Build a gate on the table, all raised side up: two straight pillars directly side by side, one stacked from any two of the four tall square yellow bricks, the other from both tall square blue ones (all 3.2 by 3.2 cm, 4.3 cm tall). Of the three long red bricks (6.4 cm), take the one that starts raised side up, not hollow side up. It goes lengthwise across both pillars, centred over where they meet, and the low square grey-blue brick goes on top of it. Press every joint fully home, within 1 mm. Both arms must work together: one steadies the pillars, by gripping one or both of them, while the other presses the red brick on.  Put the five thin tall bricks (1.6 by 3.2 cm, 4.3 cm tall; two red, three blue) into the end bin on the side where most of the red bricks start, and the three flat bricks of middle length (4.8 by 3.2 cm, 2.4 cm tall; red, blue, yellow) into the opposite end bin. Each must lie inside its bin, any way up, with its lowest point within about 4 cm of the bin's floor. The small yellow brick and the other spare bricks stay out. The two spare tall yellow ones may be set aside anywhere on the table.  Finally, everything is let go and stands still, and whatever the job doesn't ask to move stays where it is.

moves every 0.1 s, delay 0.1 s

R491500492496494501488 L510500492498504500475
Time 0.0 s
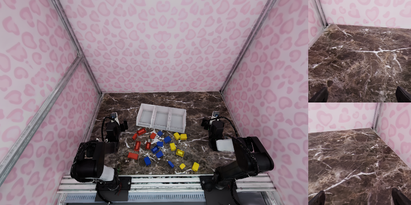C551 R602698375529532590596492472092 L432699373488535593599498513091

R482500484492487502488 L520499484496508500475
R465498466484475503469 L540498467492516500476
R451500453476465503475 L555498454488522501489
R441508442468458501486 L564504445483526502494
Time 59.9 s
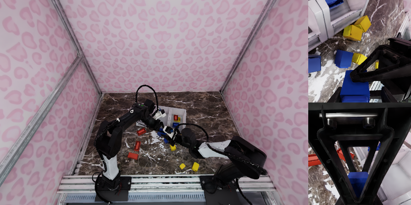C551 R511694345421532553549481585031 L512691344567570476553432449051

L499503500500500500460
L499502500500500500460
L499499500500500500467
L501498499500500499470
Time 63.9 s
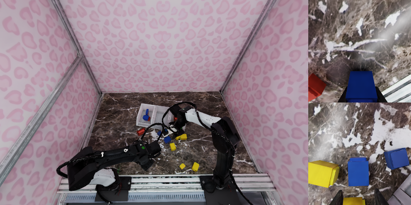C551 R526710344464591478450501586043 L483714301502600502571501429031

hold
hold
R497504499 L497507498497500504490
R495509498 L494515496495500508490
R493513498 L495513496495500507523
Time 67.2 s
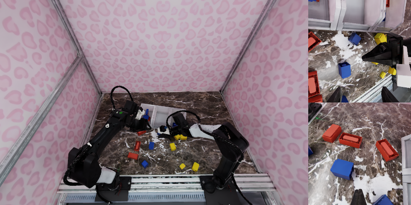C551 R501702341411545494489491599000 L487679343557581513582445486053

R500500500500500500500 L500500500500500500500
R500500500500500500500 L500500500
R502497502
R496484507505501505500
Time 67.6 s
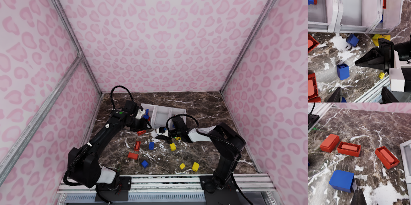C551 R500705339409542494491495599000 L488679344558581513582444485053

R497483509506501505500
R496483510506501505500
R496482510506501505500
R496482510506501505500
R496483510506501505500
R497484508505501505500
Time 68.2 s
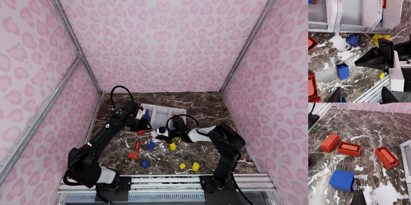C551 R500704339409541494491493599000 L488679343558581513582444485053

R497486506504501504500
R497488505503500503500
R498492503
R499495502
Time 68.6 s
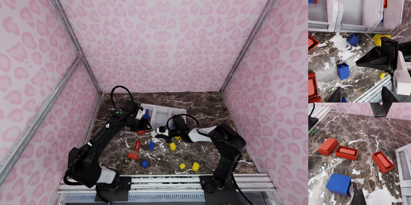C551 R499701340408538496491490599000 L488679343557581513582445486053

R500498501
hold
hold
hold
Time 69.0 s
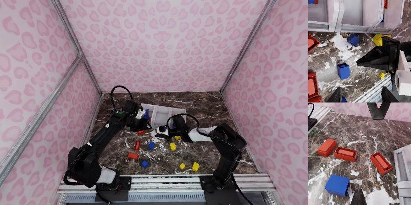C551 R499701341408538496492489599000 L488679344557581513582445486053

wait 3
L490498498500496498500
L480497496499491496500
R498501498504492493514 L460493490497482492500
R496501497509484486510 L444490485496474489500
R495503495514475478518 L441489482495472487500
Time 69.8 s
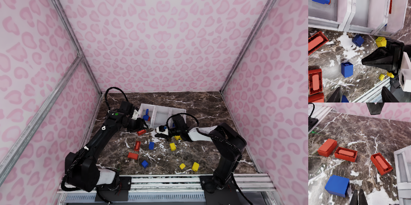C551 R497698343409541494487485598011 L477678343557579522581442500053

R499512488516468471510 L447492481494473486500
R504529479515465464517 L471509486492482489500
R509544471514463458511 L491523490489490491500
R516548468513463455517 L506527495490497493500
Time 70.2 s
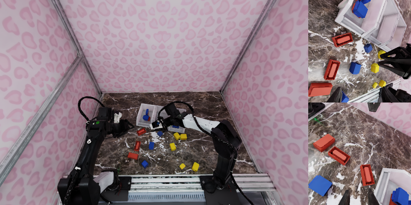C551 R490691346422560483456467584030 L462678340556576533573436524053

R520543470515462455512 L509524500493499494500
R523537473516462455517 L508514503497500496500
R525534476517462455511 L506507502500501496500
R526535477514466458509 L504503501501501497500
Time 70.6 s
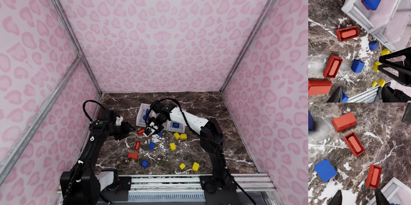C551 R487694343452585479422470555051 L463683340557577528571436529053

R528537479511471461500 L504502500501501497500
R530540481504480469500 L503503499500501497500
R528539485500488476500 L503503499500501497500
R525532488498493482500 L503503498
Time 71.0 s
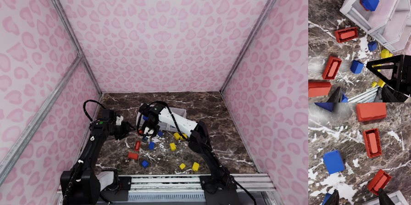C551 R488699340476596482408484534054 L464683340558576528571435528053

R520526490498495486500 L502502499
R518525489497496487500
R517524488496496488500
R517524488496496488500
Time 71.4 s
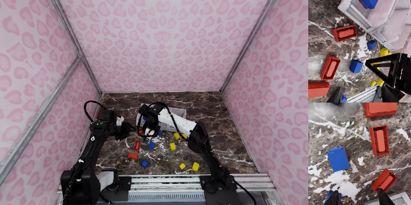C551 R489700340478596484407485533054 L465684340560575528570434528053

R517524487495496488500
R515522489496497489500
R510515492497498493500
R506507496498499496500
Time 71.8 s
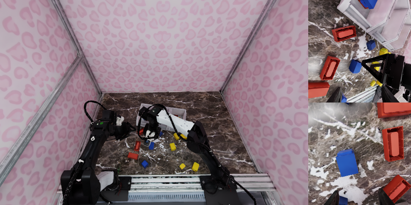C551 R492706337488597480405495531054 L465684340560575528570434528053

R503500499
hold
R499498501
R498498502
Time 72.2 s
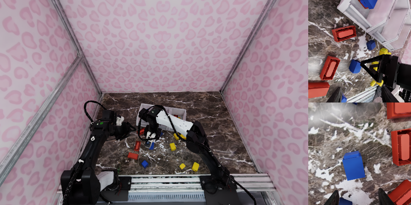C551 R493706337490597479405497530054 L465684340560575528570434528053

R498498502
R498498502
R498498502
R498498502
R499498501
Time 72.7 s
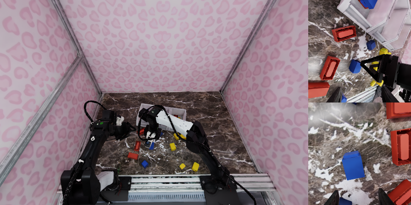C551 R493706337490597479405496530054 L465684340560575528570434528053

hold
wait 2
R502502497498499499500
R505503494496498497500
R504510492495498496500
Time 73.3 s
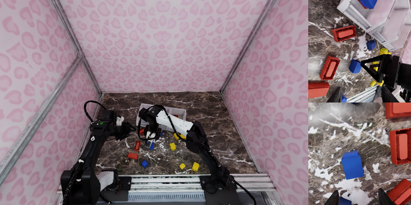C551 R493706337490597479405497530054 L465684340560575528570434528053

R503517491495498497500
R501523490496499498500
R500527489
R497529489
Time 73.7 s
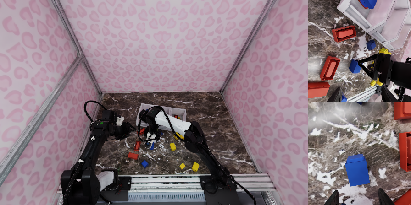C551 R495711335495597475404502529054 L465684340560575528570434528053

R493528490
R491518492
R492510494501499503500
R494504496
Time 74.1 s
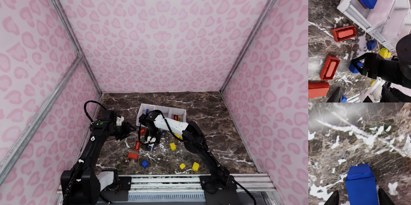C551 R494718333495597475404502528054 L465684340560575528570434528053

R496503496
R498502495
R498502495
R499501495499500501460
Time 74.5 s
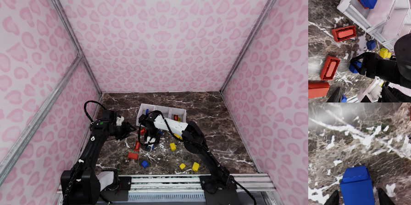C551 R494719333494597475404502528054 L465684340560575528570434528053

R498497497500501501460
R498497499500501501463
R499496499500501501469
R499496500500500501469
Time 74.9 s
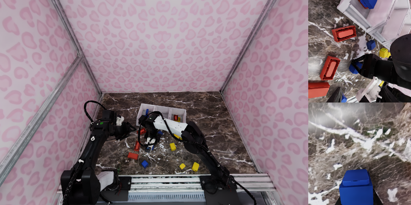C551 R494719332494597474404502528032 L465684340560575528570434528053

R499497500500500501469
R500491500
R500485500
R502471500499501501490
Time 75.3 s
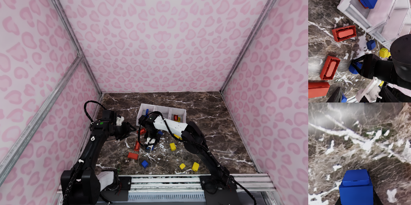C551 R494719332494596474404501528032 L465684340560575528570434528053

R503457499498503501490
R508454498490512505490
R514458495482520509490
R514469496474528513490
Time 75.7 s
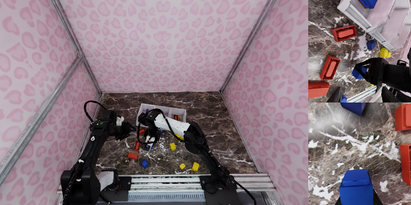C551 R493709330487594469406498534032 L465684340560575528570434528053

R510480502470533515490
R488484511470535521490
R471483516472535526490
R451478525475535531490
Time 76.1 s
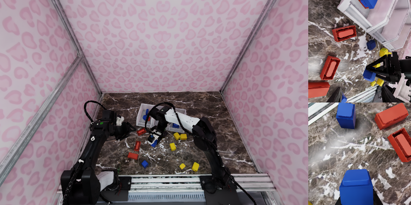C551 R497706332461579453425502566032 L465684340560575528570434528053

R440474533478535534490
R433466536483531533490
R433459536487527531490
R445454527493518524490
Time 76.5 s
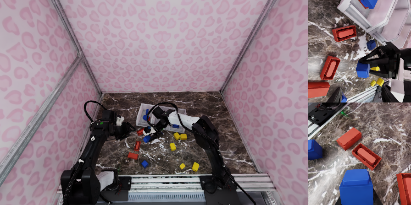C551 R482704339429557458451502587032 L465684340560575528570434528053

R457455514497510517490
R473464507499504511490
R484471507501502509490
R489474510503501508490
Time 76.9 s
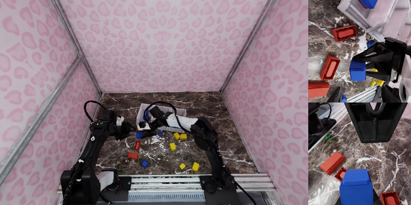C551 R473699340422549461458504590031 L465684340560575528570434528053

R492476511504501508490
R493477510505501507490
R493477510505500507490
R494479509505500507490
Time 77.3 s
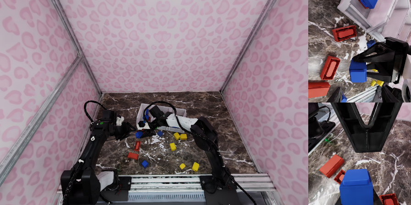C551 R472697341420547462458502591031 L465684340560575528570434528053

R496484507503500505490
R499493504502500503490
R500499502
R500503501
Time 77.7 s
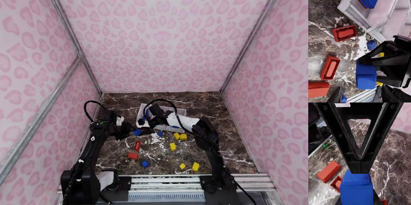C551 R471692342418544463458497591031 L465684340560575528570434528053

R501503501
R501503501
R501503501
R501503500
R500503500
R500503500
R500503500
R500503500
R500503500 L507505503501499501500
R500503500 L514511505502498501500
R500503500 L519514509504497502500
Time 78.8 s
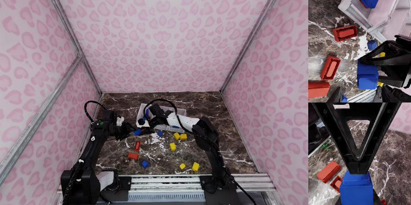C551 R471692342418544463458497591031 L466686339559576526571435528053

R500503500 L520512515506495502500
L513504516507495501500
R495499497 L508502510504496500500
R492497493501497503490 L505501506
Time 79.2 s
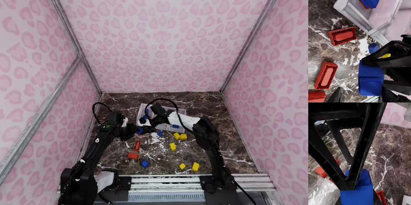C551 R474694345418547466461499592031 L470689341556577531572436528053

R492496491501497503490 L505499505
R492495491500497503490 L505499504
R493495491500497503490 L506499504
R494495491500497502490 L506498504502501498460
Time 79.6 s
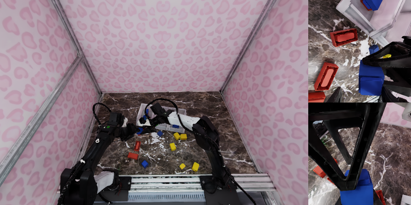C551 R473694346418546466461499592031 L469690341555577532572437530053

R494495492500497502490 L506498504502501498460
R496493493499497503490 L504500503501501499465
R497490495499498503490 L502501504501500499477
R497490495499498503490 L502501504501500499477
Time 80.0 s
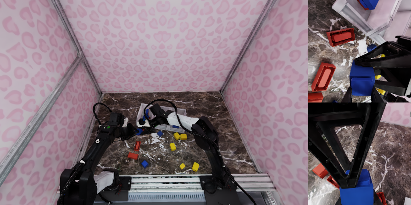C551 R472696345419547466460498592031 L471689341556576532571435528024

R498490495499498503490 L502501504501500499477
R498491495499498503523 L502501504
R498491496499498503523 L502501504
R502489497499498503521 L499502503
R514498511500503497500 L496501502
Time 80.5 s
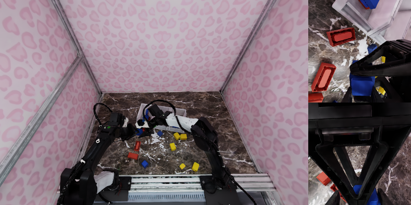C551 R468691339418541459453495588053 L471690341557577531571436529024

R534499523499509493500 L494500496502504502490
R546498527500513491500 L494501489501508505490
R558504520500527485500 L500502472499520513490
R566517512500539479500 L507502456497530520490
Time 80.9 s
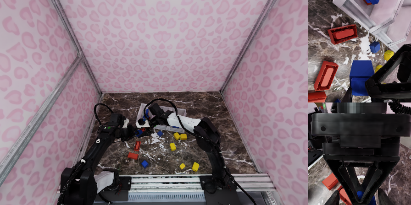C551 R474684339416538462456493590053 L470692338556579527575439524024

R566530506499551474500 L513500446498538526490
R560532509499558472500 L514499441499541529490
R558534514497564472500 L509501439502541532490
R562536518495568471500 L505502440505540533490
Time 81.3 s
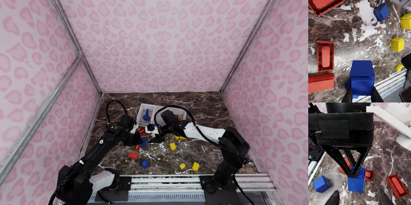C551 R489685327415553491490501599053 L479693320541591504590460487024

R569539520492570471500 L503502445509538532490
R575541519490571470500 L501501452512535530490
R582545516487572470500 L497510470510524524490
R588547513485572469500 L493520486508514520490
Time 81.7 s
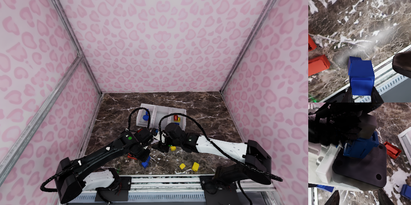C551 R498686322429566522539511592053 L485695300517599499580486442024

R594548509483572470500 L490524501505503515490
R598545507483571471500 L490524504503500511490
R589546513488562473500 L495515504502499506490
R580546520493552475500 L496514503502500505490
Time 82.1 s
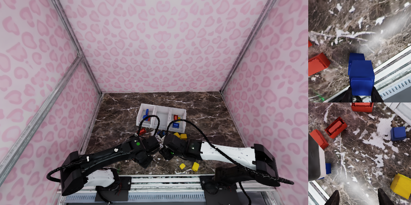C551 R514696316458585532581519556053 L484700300507600500579495439024

R564544528499537478500 L496514503502500505490
R554545530503526478500 L496513503502499504490
R548540529505518479500 L496512503502499504490
R542532527507514481500 L496512503502499504490
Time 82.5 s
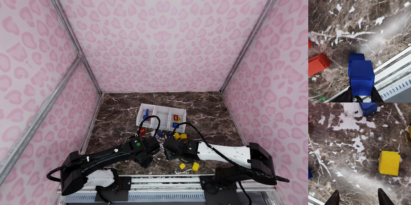C551 R520704317472590532592516535053 L484700300506600501579496438024

R538522525508511484500 L496513503501499504490
R538519524508510484500 L496513504501499504490
R539518524508510483500 L496513504501499504490
R540518523508510483500 L496512504501499503490
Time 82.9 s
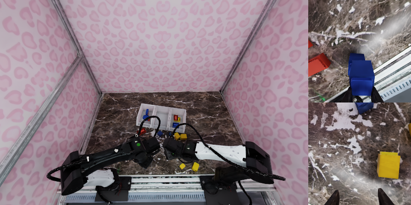C551 R520705318471590533592517534053 L484700300506600501578496438024

R540518522508510483500 L496512503501499503490
R541519522508510482500 L496512503501499503490
R537516520507509484500 L496513503501499504490
R528508515507506487500 L496513503501499504490
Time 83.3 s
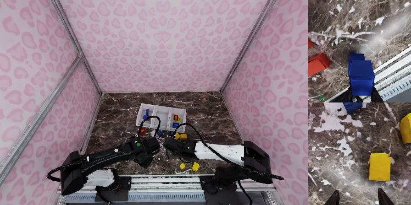C551 R525710321480592534595510529053 L484700300506600501578496438024

R518501512507504491500 L496513503501499504490
R511498509506502494500 L496513503501499504490
R507498507505501496500 L496513503501499504490
R504498505504501497500 L496513503501499504490
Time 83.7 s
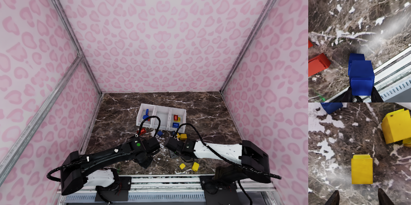C551 R529710323487591539596503527053 L484700300506600502578496438024

R502499503 L496512504501499503490
L496512503501499503490
L496512503501499503490
L496513503501499504490
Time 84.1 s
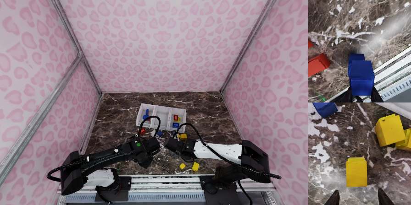C551 R530710324489591541597500526053 L484700300506600502578496438024

L495513503500499504490
L498503502500499502490
L501493500500500500490
L501491500
L500489502
L500488512501502502490
L499489521501504503490
L498494530502507505490
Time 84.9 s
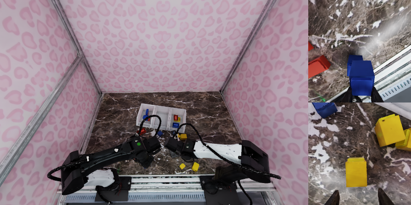C551 R530710324489591541597500526053 L486698302507600502577496437024

L496497535502508506490
L496506529503509505490
L496513523503508504490
L497521515503506502490
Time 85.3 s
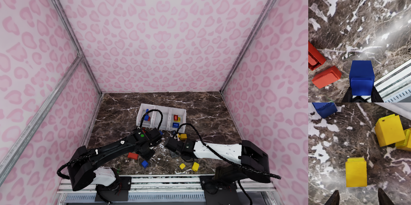C551 R530710324489591541597500526053 L486700310504600503573499432024

L495528509502503503490
L495528506502502503490
L497523507
L498515508
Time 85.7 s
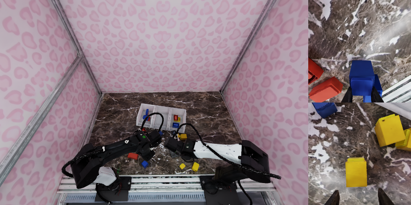C551 R530710324489591541597500526053 L486709311503600502571500430024

L498510507
L497505506
L496504506
L496504505
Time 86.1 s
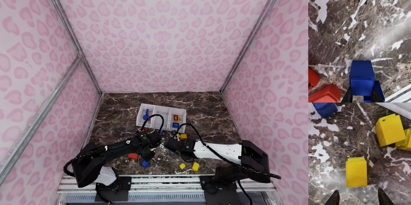C551 R530710324489591541597500526053 L486711311504600503571500429024

L495504505
L495504504501499502524
L495504504501499502524
L495503504501499502521
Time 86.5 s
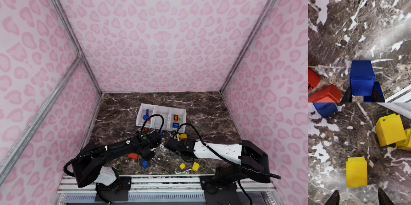C551 R530710324489591541597500526053 L486712312504600504571500430046

L496500503
L497498501
L498498500
L501501501497501502500
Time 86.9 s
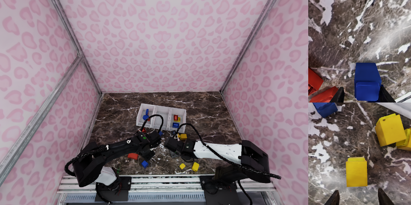C551 R530710324489591541597500526053 L485712313503600505571502430047

L504504504495502504500
L504508503495501504500
L505510502496501502500
L503506499
